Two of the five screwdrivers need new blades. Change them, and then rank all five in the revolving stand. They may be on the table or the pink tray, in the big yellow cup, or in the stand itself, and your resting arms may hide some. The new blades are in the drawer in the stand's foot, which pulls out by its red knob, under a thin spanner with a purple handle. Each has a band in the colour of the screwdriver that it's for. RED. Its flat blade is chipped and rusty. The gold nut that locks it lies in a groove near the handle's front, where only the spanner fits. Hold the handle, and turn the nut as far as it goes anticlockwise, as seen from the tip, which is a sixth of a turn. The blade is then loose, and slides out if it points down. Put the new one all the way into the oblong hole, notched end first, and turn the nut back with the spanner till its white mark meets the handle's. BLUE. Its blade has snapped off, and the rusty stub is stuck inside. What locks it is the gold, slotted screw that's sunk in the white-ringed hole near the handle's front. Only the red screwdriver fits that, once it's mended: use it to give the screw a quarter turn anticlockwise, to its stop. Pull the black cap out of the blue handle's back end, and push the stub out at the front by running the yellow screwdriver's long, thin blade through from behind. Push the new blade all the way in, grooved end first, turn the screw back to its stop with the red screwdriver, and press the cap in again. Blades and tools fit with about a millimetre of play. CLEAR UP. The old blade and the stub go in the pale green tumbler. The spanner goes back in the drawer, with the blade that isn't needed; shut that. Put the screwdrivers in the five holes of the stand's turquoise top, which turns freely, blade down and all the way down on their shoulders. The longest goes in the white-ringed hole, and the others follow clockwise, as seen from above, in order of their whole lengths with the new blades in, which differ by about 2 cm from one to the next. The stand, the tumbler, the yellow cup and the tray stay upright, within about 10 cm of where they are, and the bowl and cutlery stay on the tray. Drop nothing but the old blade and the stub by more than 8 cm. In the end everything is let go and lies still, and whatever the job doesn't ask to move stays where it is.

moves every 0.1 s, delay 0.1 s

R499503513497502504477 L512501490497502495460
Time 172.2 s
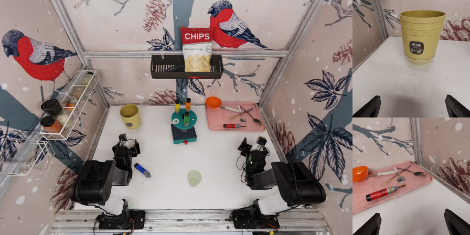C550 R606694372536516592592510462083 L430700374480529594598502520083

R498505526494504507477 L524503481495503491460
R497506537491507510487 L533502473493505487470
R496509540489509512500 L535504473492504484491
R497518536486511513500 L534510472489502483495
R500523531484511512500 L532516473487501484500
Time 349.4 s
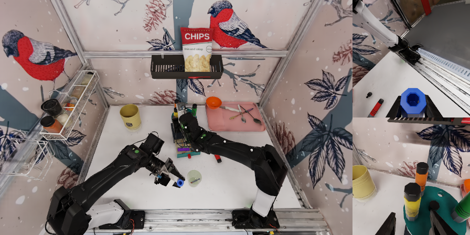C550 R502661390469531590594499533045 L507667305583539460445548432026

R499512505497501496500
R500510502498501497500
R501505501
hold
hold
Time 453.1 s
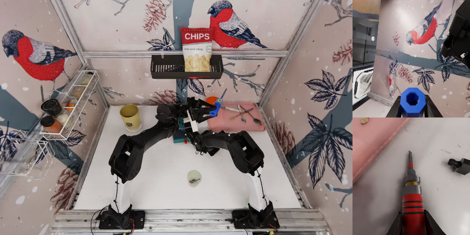C550 R563719380562566541551505414026 L539616356591470471526595481026

R515503493498501491490
R515502492497501491490
R515502492497501491490
R515502491497501492490
R515502491497501492490
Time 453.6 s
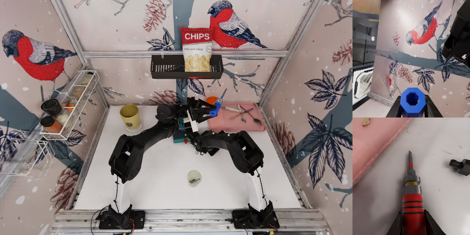C550 R563719380563565542551506414026 L539616356591470471526595481026

R513502492497501492519
R509501494497501494519
R506500495498501496517
R503498497
R501498499
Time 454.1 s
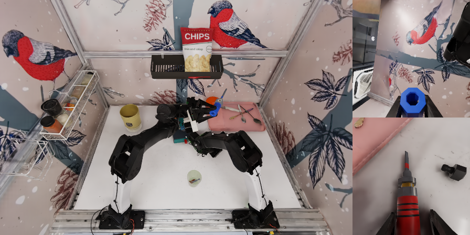C550 R567720378568562539550500413044 L539616356591470471526595481026

hold
hold
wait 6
R497485501500499501500
R494470501
R499454501500493502500
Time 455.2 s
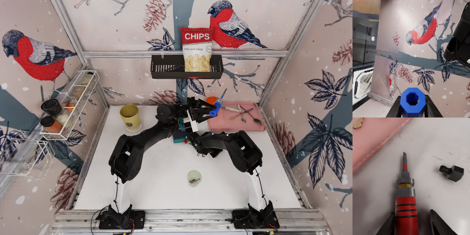C550 R567720377569561538550497413044 L539616356591470471526595482026

R503440502500488504500
R510437499499481504500
R513444498497477504500
R513459499495474503500
R509469501494471503500
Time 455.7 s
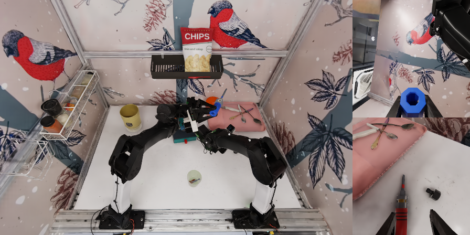C550 R574698374560563549564498423044 L539616356591470471526595482026

R505477503495469503500
R503481504495468504500
R502485506496467505500
R500489507497467505500
R499495507498466506500
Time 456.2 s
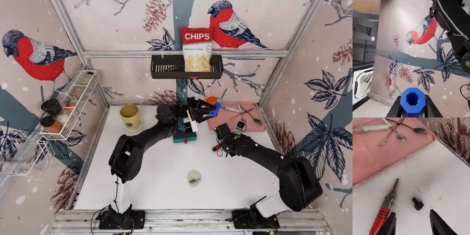C550 R582693371545569557582492444044 L539616356591470471526595482026

R497499508499465506500
R497505508500464506500
R496508509501463506500
R494512510503464506500
R491511512504466506500
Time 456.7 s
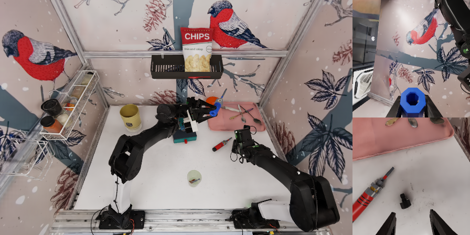C550 R592701366522578559596491475044 L539616356591470471526595482026

R488507514506469506500
R485502517509475506500
R484499519510480505500
R484500518509484504500
R486498517509487504500
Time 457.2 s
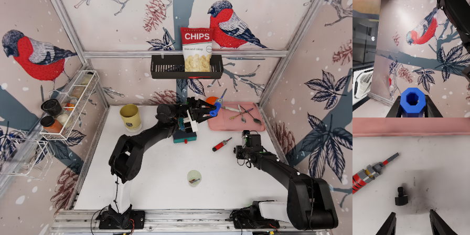C550 R592709365507580559600494496044 L539616356591470471526595482026

R489496516509490504500
R490496515509491504500
R490496515508492504500
R491497515508492504500
R491494515508493504500
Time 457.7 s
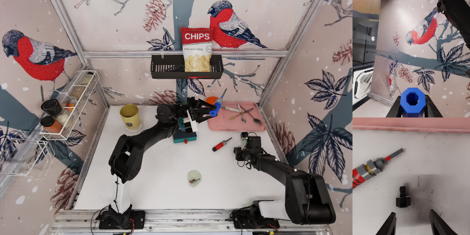C550 R592713366504580560600495501044 L539616356591470471526595482026

R491492514508493504500
R490489514508494503500
R490488514508494503500
R490489513508494503500
R490489513507494503500
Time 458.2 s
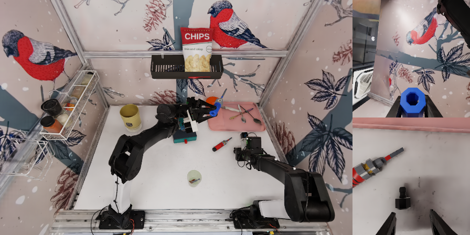C550 R592713366503580561600495502044 L539616356591470471526595482026

R491491511506495503500
R494493509505497502500
R496494506504498502500
R498497504
hold
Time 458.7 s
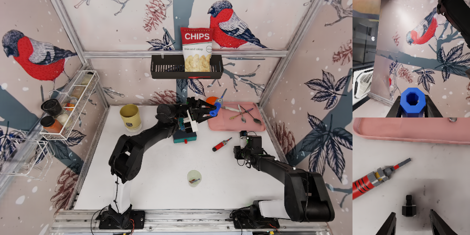C550 R590711369498576565600498506044 L539616356591470471526595482026

hold
R501501499
R501501498
R501501498
R501501498
R501501498
R501501499
R501501499
R501501499
R499509499498500499500
R497515499
R496515499
R497512501
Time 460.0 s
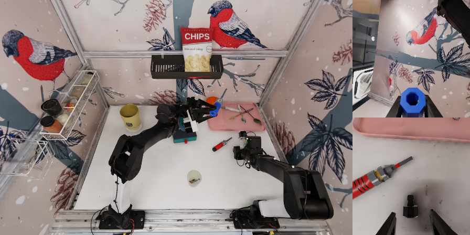C550 R590715368497578563600498507044 L539616356591470471526595482026

R496507505
R496506507
R497505506502500500500
R497503506
R498503506
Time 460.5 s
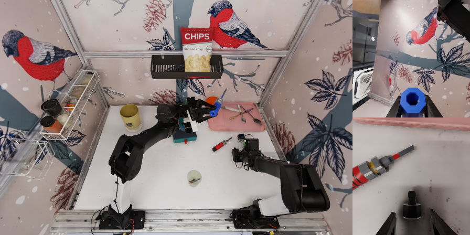C550 R589718368497578562600498507044 L539616356591470471526595482026

R498505505
R498505504
R498502504
R498499505
R498498504
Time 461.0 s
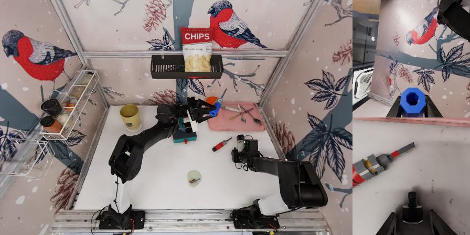C550 R589720368497578563600498507044 L539616356591470471526595482026

R498499503
R498499503
R498499503
R498499503
R498499502
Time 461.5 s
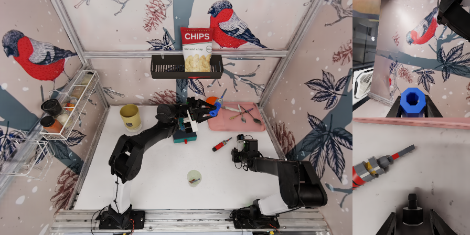C550 R589720369497577564600498507044 L539616356591470471526595482026

R499499501501500500460
R500499501500500500460
R500500500500500500478
R500500500500500500478
R500500500500500500478
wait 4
R500486500
R500472499
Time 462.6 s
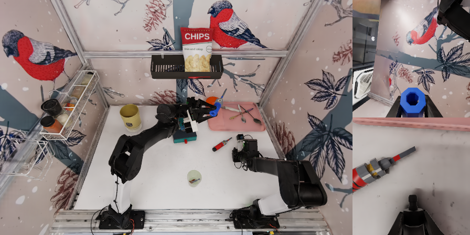C550 R589720369497577564600498507023 L539616356591470471526595482026

R500457496501501503490
R500447495502502506490
R499456491500502508490
R497463484498502511490
R496466478496502513490
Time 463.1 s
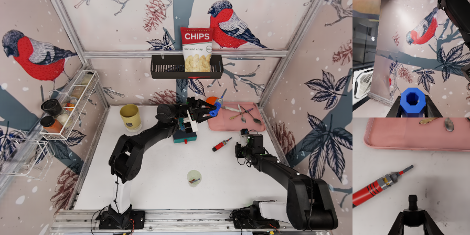C550 R588704368495573568600502505023 L539616356591470471526595482026

R495461476497502515490
R493455478499501517490
R492454478499501518490
R490457477498501518490
R488457476498501518490
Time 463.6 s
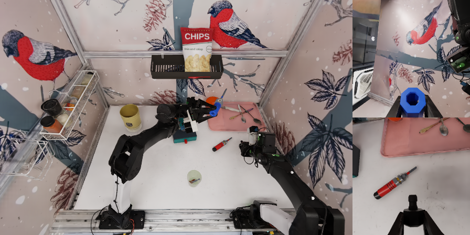C550 R588688362485571569598519501023 L539616356591470471526595482026

R487456476498501519490
R488455475498501519490
R487455475498500520490
R485455474498500520490
R484456474498499520490
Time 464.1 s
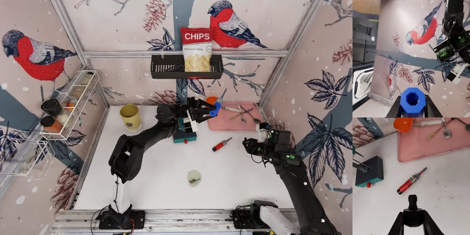C550 R585671355474566570592539498023 L539616356591470471526595482026

R482456473497499521490
R482455473497499521490
R481458473497498521490
R479458472497498522490 L513503501499497496490
R477458471497498523490 L526506502498493492490
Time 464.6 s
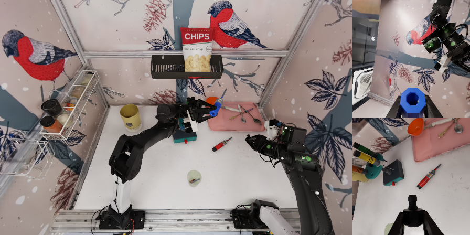C550 R581655349461560570581558495023 L540616356591470471526595482026

R477462473498497521490 L531508503497491490490
R475463473498497521490 L538516509495486489490
R473464473497496522490 L541524517493482490490
R475468476497497520490 L538529522493481492490
R475469479497496520490 L540535522493480495490
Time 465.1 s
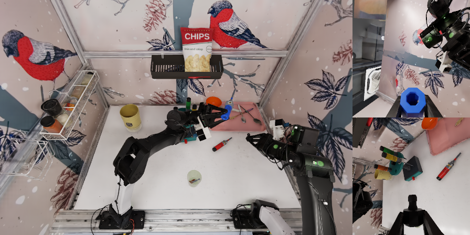C550 R574643342448551569565575493023 L552617351588457480540590483026

R475473481497496519490 L537535520494479496490
R475474483498496518490 L534534518495479497490
R481479486499497514490 L525529517496484499490
R488482493502498509490 L521529516497485501490
R494485499503498505490 L517528516498486501490
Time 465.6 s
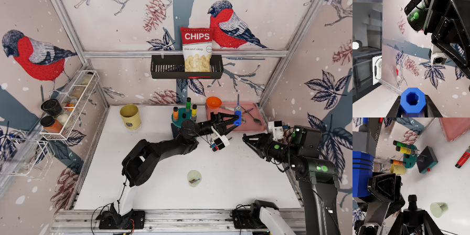C550 R568638338439545565552585490023 L563623351588452495547587485026

R495487501504497503490 L517529513498487502490
R496489503503497502490 L518530510498489503490
R496489502504497502490 L517529508498491503490
R496488501504497502490 L515527509499492503490
R495487499505497501490 L513527509499493503490
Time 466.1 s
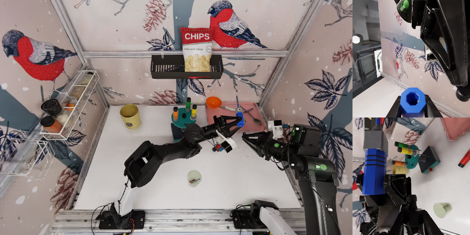C550 R568638340438544565549586489023 L567627352587452506549587489026

R495488499505497501490 L513527509499493503490
R496488500505497501490 L513527507499493503490
R497489500505498501490 L512525506499494503490
R497489499504498501490 L510523506499496503490
R497490498504498501490 L507521507500497503490
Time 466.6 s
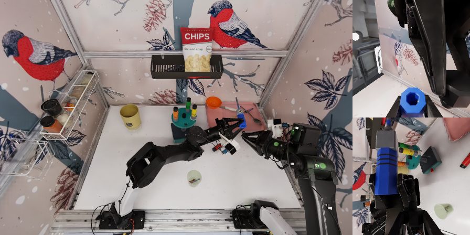C550 R568637341438543565549587490023 L569629353587452511549587491026

R497490497504498500490 L506520508500498503490
R497490497504497500490 L506520507500498503490
R497490497504497500490 L506520507500498503490
R497491497504498500490 L505517506
R497493497503498500490 L502510504
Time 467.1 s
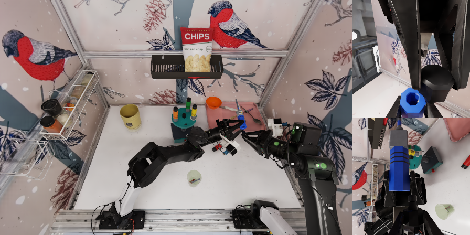C550 R567636341437542565549587491023 L571634354588455513547588491026

R498496498 L500502501
R499497499 L498497500
R499498499 L499497499
L498497500
L499497499
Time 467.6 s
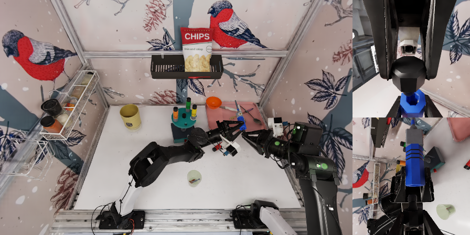C550 R567635340436541565549587493023 L571635354588455513546588492026

L499497499
L499497499
L499497499
L499498500
hold
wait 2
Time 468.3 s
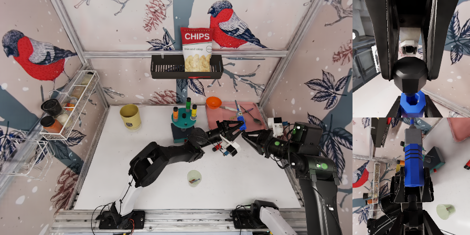C550 R567635340436541565549587493023 L571634354588455513547588492026

hold
R501501503
R502502506
R503501507
R503501506
R502501505
R501500502
hold
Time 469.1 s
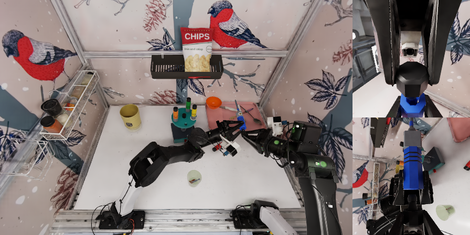C550 R567635342436541565549587494023 L571634354588455513547588492026

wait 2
R502500503
R502501505
R502502506
R501502506
R500501505
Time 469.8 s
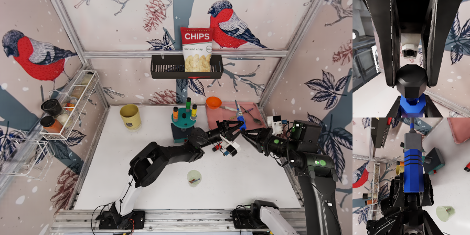C550 R567635343436541565549587494023 L571634354588455513547588492026

R500502505
R500502506
R501502507
R501502506
R502502505
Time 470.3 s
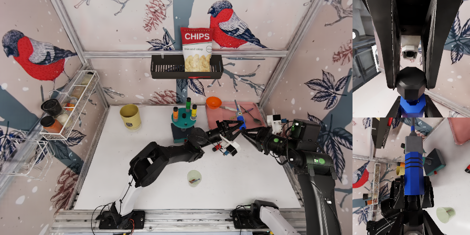C550 R567635344435540565549587494023 L571634355588455514547588492026

R501501504
R501501503
R501501503
R501501502
R501501501
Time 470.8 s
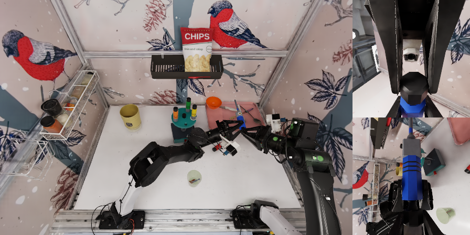C550 R567635345435541565549587494023 L571634355588455514547588492026

R501501501
hold
hold
hold
hold
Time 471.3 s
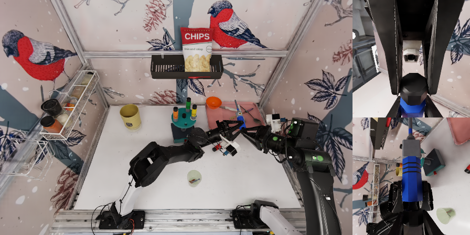C550 R567635345436541565548587493023 L571634354588455513547588492026

hold
R500501505
R499501510
R501500511501501502490 L501498495501502499490
R504499511502503505490 L502496490502503499490
R505499510503503507490 L503494484503505499490
R506500510503503508490 L504493479504506498490
